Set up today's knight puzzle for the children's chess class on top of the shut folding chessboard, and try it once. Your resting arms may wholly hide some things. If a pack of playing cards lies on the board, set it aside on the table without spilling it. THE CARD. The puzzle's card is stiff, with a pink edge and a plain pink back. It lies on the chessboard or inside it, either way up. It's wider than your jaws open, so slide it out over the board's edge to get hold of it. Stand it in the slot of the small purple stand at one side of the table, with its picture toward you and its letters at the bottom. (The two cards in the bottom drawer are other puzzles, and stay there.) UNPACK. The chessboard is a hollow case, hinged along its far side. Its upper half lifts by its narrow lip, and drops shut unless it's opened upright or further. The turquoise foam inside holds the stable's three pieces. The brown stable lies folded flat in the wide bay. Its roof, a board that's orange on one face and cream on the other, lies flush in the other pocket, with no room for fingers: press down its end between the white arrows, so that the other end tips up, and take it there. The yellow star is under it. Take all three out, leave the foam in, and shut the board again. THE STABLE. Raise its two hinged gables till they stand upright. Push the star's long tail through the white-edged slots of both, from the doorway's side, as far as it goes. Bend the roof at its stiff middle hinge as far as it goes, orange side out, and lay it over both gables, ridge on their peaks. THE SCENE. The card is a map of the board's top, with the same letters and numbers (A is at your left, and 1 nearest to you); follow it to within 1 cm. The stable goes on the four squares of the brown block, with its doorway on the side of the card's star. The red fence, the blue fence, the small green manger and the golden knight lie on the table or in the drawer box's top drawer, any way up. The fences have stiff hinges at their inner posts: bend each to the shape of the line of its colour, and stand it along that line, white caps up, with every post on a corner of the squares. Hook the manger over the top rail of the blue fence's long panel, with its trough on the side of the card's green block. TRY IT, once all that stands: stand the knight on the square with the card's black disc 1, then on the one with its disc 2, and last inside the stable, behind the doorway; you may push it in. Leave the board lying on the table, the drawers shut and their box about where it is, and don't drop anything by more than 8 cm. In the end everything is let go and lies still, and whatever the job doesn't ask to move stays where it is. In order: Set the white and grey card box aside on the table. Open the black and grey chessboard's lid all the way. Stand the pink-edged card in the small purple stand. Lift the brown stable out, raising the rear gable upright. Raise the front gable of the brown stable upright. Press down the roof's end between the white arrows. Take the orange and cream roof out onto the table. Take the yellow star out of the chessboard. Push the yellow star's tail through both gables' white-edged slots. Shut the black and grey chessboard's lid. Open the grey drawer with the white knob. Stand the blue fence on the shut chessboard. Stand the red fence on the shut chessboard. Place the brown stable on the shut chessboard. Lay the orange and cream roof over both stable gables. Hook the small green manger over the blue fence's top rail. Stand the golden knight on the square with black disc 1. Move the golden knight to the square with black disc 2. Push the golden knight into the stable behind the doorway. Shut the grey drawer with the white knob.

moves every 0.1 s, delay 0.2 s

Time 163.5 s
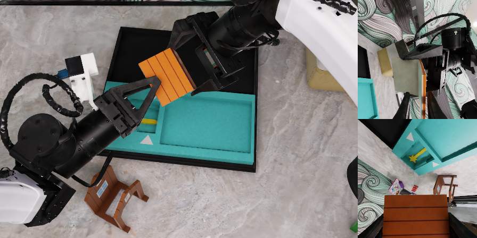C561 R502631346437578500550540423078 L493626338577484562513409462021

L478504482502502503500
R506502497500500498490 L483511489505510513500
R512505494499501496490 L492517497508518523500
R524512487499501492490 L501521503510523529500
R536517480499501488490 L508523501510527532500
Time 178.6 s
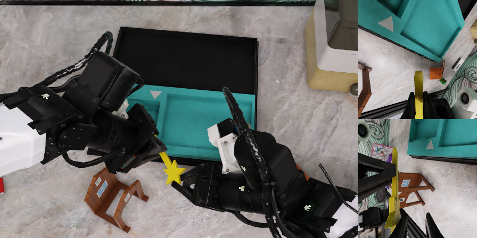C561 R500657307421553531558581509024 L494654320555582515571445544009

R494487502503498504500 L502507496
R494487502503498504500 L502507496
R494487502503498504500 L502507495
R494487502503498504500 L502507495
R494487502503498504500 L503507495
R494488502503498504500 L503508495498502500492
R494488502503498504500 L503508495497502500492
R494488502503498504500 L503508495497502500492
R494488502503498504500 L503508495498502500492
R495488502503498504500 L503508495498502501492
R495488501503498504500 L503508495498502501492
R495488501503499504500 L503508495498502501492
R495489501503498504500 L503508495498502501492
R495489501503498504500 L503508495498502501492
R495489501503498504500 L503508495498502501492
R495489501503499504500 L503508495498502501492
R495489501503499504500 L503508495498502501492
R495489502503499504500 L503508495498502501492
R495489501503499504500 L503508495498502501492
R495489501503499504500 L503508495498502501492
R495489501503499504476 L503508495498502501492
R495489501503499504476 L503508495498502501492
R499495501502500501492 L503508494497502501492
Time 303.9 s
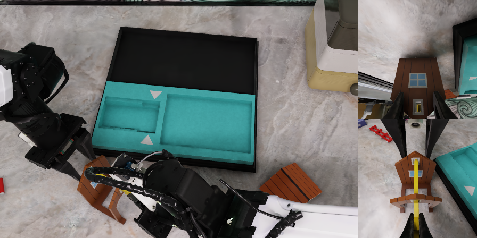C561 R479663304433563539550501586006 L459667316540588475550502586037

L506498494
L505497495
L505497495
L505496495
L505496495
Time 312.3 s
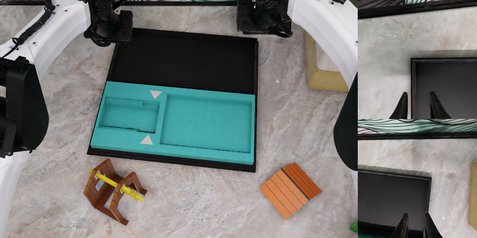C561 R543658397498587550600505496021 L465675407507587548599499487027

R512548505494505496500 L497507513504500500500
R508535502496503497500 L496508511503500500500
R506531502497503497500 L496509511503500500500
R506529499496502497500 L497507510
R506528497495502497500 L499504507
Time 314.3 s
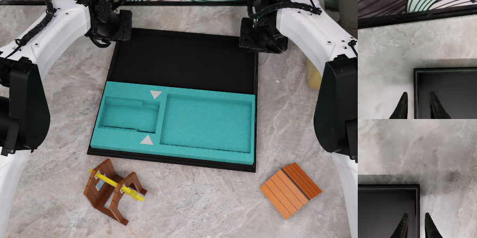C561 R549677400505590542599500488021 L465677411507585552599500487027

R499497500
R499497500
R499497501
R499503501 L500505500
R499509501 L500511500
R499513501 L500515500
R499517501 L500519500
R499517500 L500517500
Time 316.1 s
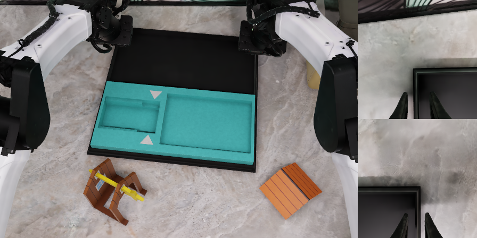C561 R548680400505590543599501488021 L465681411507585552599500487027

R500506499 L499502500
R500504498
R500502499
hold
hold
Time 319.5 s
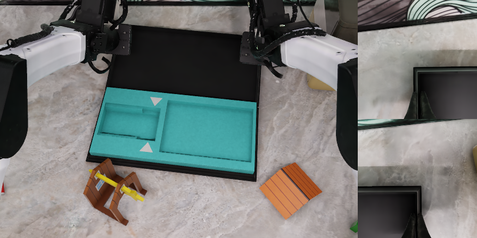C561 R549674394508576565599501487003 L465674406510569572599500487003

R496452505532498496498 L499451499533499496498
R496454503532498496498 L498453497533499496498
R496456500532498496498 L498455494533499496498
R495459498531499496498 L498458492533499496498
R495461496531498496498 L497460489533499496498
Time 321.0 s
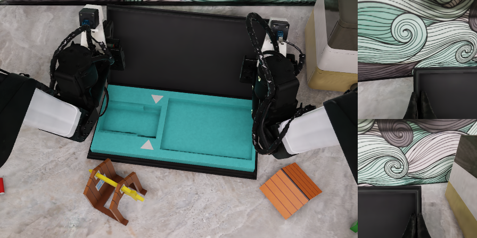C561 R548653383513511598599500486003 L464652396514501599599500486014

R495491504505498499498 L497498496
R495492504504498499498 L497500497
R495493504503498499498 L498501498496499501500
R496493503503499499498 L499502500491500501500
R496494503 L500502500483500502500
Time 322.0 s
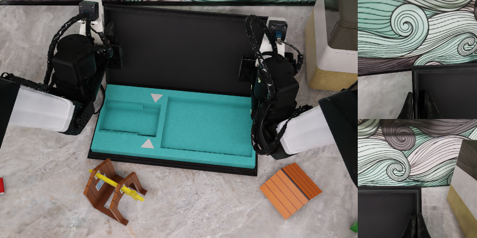C561 R547652384512507599599500488003 L464651396513519597599502487014

R500497500 L496502496469499501500
R500497500 L497503493469500501500
R500498500 L497502492469500501500
R500498500 L496503490468500501500
L496505490468499501500
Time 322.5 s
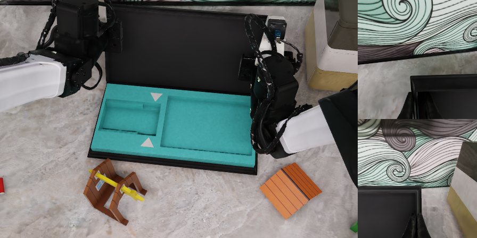C561 R547652385512507599599499488003 L464651399510548587599502487014

L497512489466499502500
L497513490467499501500
L496512489468499501500
R498499499 L495510487473498501500
R497499500 L494508486478498500500
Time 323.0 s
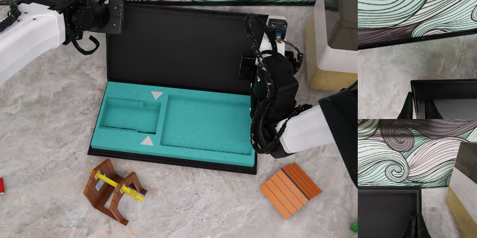C561 R547651385514507599599499486003 L465651400508575566599502485014

R497499500 L494506486484498500500
R497499500 L494505487487498499500
R497499500 L495504488490498499500
R497499500 L496503489492498499500
R497499500 L497502490494498499500
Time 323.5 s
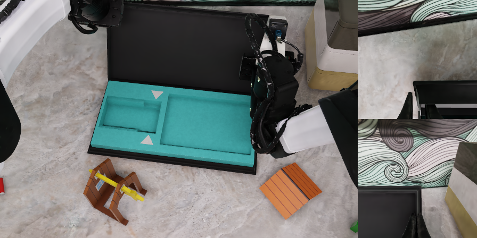C561 R548651385514507599599499486003 L463652399506584553599502486014

R497499500 L498501491495498498500
R497499500 L499500494497498498500
R497499500 L499499497
R498499500 L499497499
L500497500
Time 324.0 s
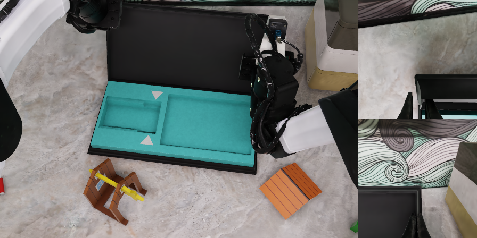C561 R547651385514507599599499486003 L463654397506587549599501487014

L500497501
L500498501
L500498501
hold
hold
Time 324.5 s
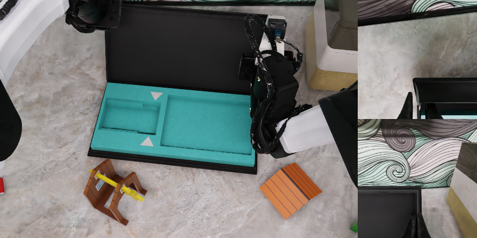C561 R547651385512507599599499488003 L463653397506587549599500488014

L501498500
L500498501
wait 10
L500499500500500500486
L500499499500500500486
hold
hold
hold
hold
hold
hold
hold
hold
R500499499500500500518
R500499499500500500518
R501500499500500501514
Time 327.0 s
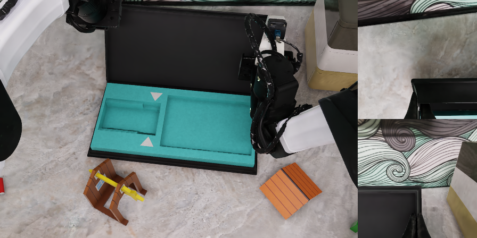C561 R547651385512507599599499488006 L463653397506587549599500487003

R505511500497502501500
R506521500495503500500
R506522500494503500500
R505519494494503500500
R504515488495502499500
R502510483492499495500
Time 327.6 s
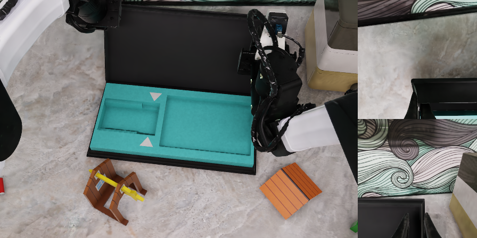C561 R545646385510503599600501490019 L463653397506587549599500488003

R497501480490495491500
R493487480487489484500
R488479480484484478500
R485485479480481474500
R485497478476480471500
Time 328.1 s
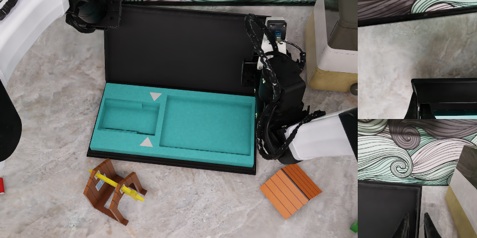C561 R545645378505513599599489497019 L463653397506587549599500488003

R485506479474479470500
R484506479474478470500
R485503477475478470500
R486501475475478471500
R487500472475478471500 L501496495505500500498
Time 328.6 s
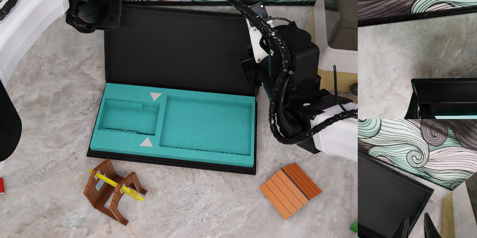C561 R539640373490539591589462526019 L463653397506587549599500488003

R487500470474478471500 L501493491509501499498
R488500467474478470500 L501490484516501499498
R490500466474478470500 L503486482521501498498
R491504465473478469500 L504485482525502498498
R493511465470478468500 L507485484527502498498
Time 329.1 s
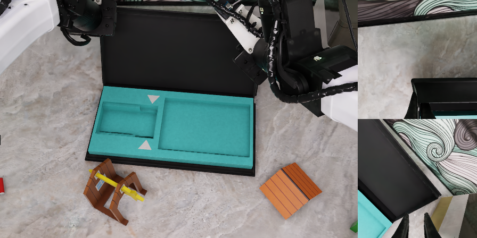C561 R532632367486563576564447556019 L460651390506581559599500490003

R496515463469478467500 L509486486529503498498
R498514461469479467500 L509488486529503497498
R502512462473481470500 L509490485529503497498
R505510464476484474500 L509493484529503497498
R510511469480488479500 L509495484529502497498
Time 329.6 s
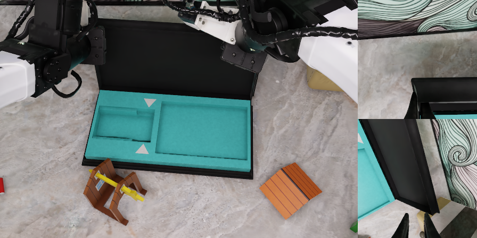C561 R525630360493585553529451582019 L458646379508558581600500490003

R511510475484492483500 L508497483529502497498
R511510481488495488500 L508500482529502497498
R509508486492497491500 L507503480529502497498
R507507489494498494500 L507504484523501498498
R505505492495499495500 L506504490518501498498
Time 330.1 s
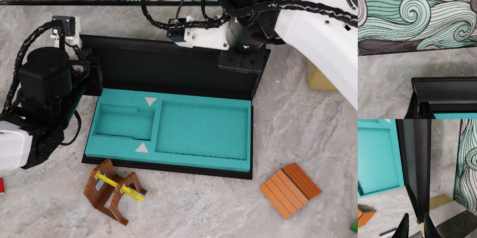C561 R526631354501592540514461591019 L457645369511526596599500489003

R504505493496499496500 L507503495512501499498
R503504495497499497500 L506503497509500499498
R502503496498499498500 L507502500506500500498
R502502498 L507502502504500500498
L506502502
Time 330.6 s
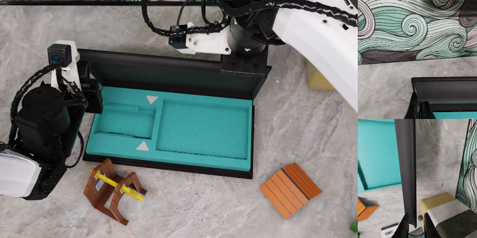C561 R527631353504593536512463592019 L457646365513511599599500487003

L506502502
L506502502
L505501502
L503501502
L502501502
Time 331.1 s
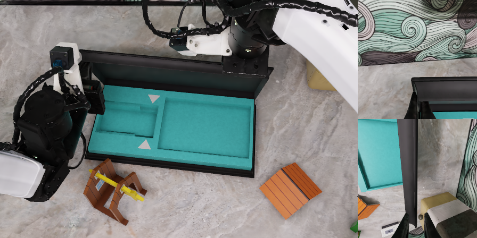C561 R527632352504593536511464593019 L458646365513509599599500487003

L501501502
hold
hold
hold
hold
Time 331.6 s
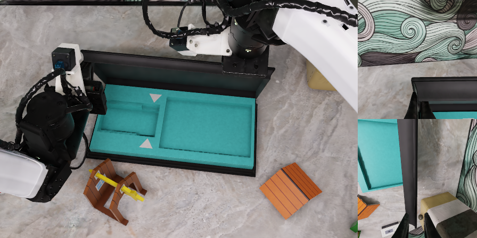C561 R527632352504593536511464593019 L459646365513508599599500487003

hold
hold
hold
R501504503
R502507506500501500500
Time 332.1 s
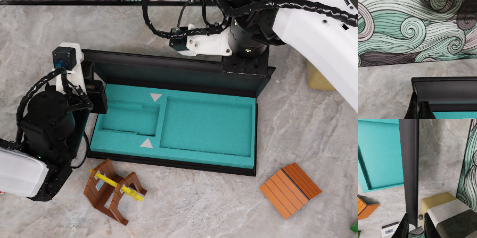C561 R527632352504593536511464593019 L459646366513508599599500487003

R502507507
R502506506
R502503504
R502500503
R502502504
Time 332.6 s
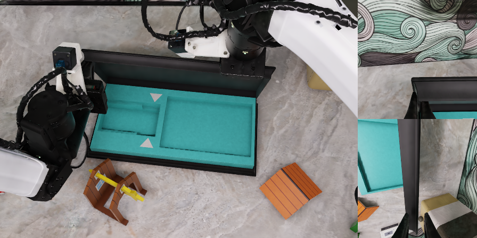C561 R527634353505593535511464593019 L459646366513508599599500487003

R503504505
R502508505
R502509505
R501507505
R501505505
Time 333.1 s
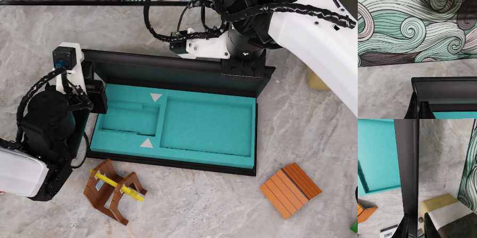C561 R527636354505593535511464593019 L459646366513508599599500487003

R501503504
R501502502
hold
hold
R501501501500501500481
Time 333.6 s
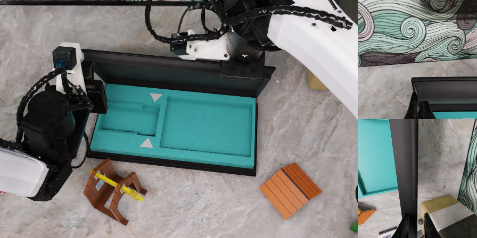C561 R527638355505593536511464593019 L459646366513508599599500487003

R500501501500501500480
R501500501500501500493
hold
hold
hold
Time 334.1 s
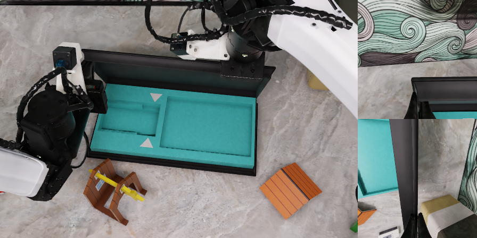C561 R527638355505593536512464592004 L459646366513508599599500487003

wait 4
L500500499500500500518
L500500499500500500518
L500500499500500499514
L500497500
L500495500501500497500
L500495500501500497500
L499498493501500497500
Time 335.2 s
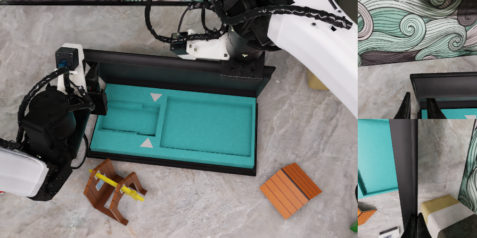C561 R527638355505593536512464593004 L459648366513511599599502487019

L499500487501500497500
L488504478498500498500
L478504474495499498500
L472500477493499498500
L470502482490500499500
R498502494504500500497 L476508487489501500500
R497504488508499499497 L484516488488502501500
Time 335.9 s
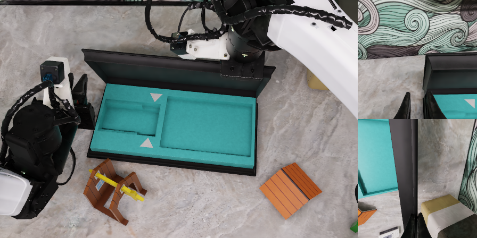C561 R527638355505593536512464593004 L450647358510515598599501490019

R496509479515499498497 L493519490489503501500
R497511473520500498497 L496518492491503500500
R497514471522500497497 L498512494494502500500
R496515473523500498497 L499507495496502499500
R496516475524501497497 L500504496498502499500
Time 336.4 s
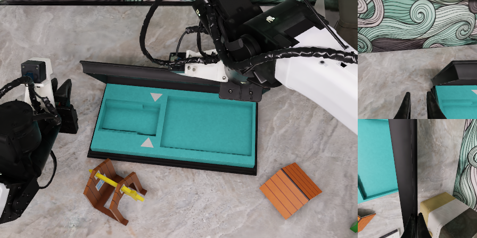C561 R526641347506585552511448584004 L446650355510524596599502489019

R497518474524501497497 L499503497
R497520475524501497497 L499503497
R497521476525501497497 L499501498
R498523477524501497497
R499523478524500498497
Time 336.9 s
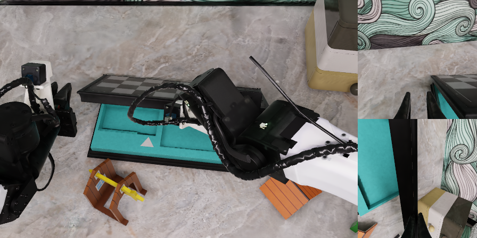C561 R525648337510565576508424564004 L446652355512526596599501487019

R499525479523500498497
R499526479522500498497
R499534479516500499497
R499541478510499499497
R499540482505499500497
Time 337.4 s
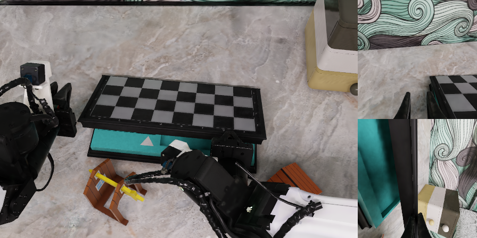C561 R524660329513538591505408538004 L446651355513526596599500487019

R499539484
R500532488497497501497
R499527489495496501496
R500522490494495501496
R499520491494495501496
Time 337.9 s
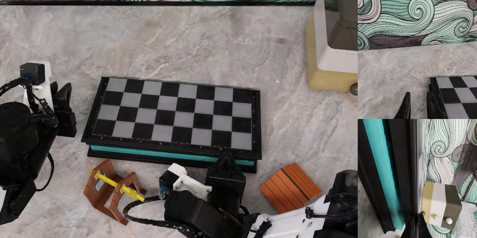C561 R523670325516529594504404529005 L446651355512526596599500487019

R500518491493495501516
R500516492493495501516
R499512493494495501513
R497502496498497503500
R497500496499498504500
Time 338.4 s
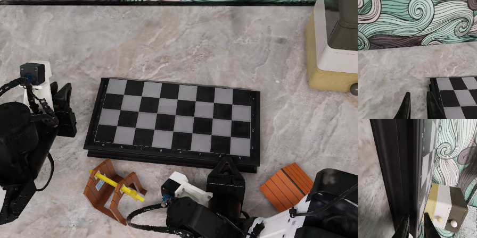C561 R524675323514534593501406534019 L446651355512526596599500487019

R498498497500499504500
R498496498500499503500
R498495499
R498495500
R498496500
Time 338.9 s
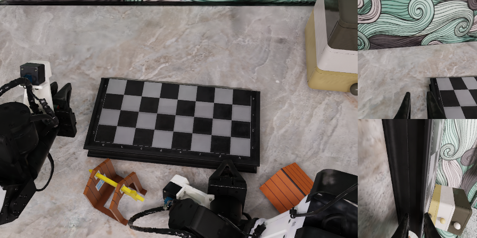C561 R524676323513536592502407536019 L446651355512526596599500487019

R499498500
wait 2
R499499493
R498499487
R503482485500502502500
R511464488500504503500
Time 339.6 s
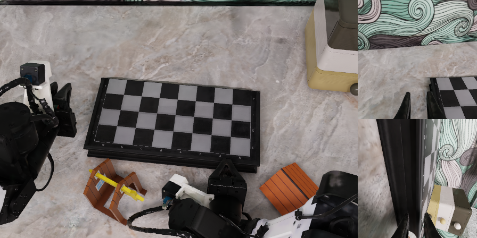C561 R523675321510536593504407536019 L446651355512526596599500487019

R530454506500511512506
R545456520499515518505
R559466530497518522508
R563474531494517523505
R559476530493515526508
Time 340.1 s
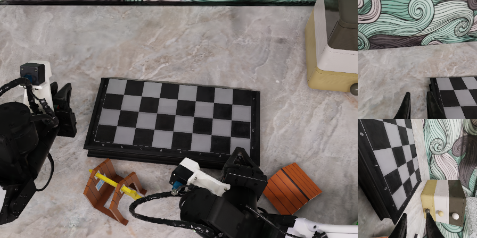C561 R533657324515536592530410531026 L446651355512526596599500487019

R555475531493514529506
R552477533493513532508
R548474536494512535506
R547476538494511537508
R547478538495510539506
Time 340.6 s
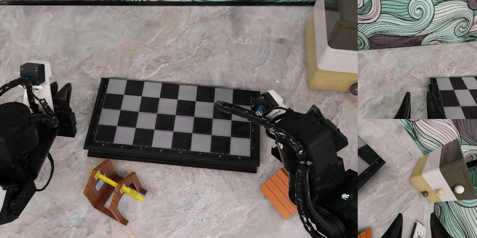C561 R563645337525546585569429518039 L446651355512526596599500487019

R547482539495510540509
R546488540495511541506
R539493536495509538507
R533494533496508536500
R523496525497505530505
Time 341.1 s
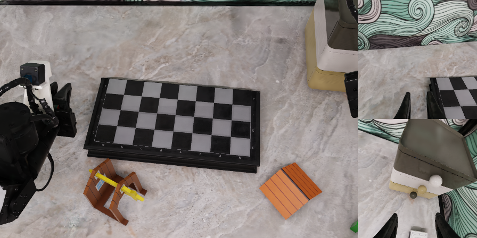C561 R590635352522558579595469496051 L446651355512526596599500487019

R517497521498504525500
R509499514498502518500
R505499511499501513500
R501500509499500508500
R500499507500499505500
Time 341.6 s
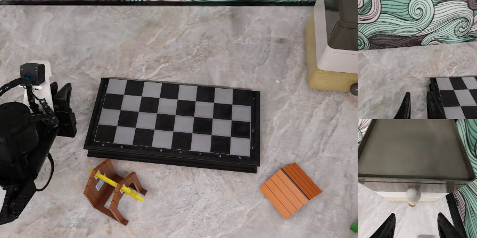C561 R599634358513564576599496487055 L446651355512526596599500487019

R501499506500499503500
R502499506
R502498506
R502498506
R502498505
